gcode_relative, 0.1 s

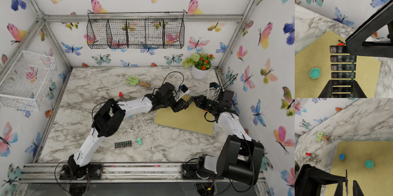R 345 -295 158, 73 44 -52, 6 -80 -59, 14. L 337 -245 113, 14 -87 -47, -92 -29 26, 31. Camera -142 -29 878, 57 0 -82, 0 -100 0

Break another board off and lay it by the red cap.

T1 G91 G1 X0.0 Y0.0 Z0.0 A0.0 B0.0 C0.0 S11.3
T2 G91 G1 X0.0 Y0.0 Z0.0 A0.0 B0.0 C0.0 S20.2
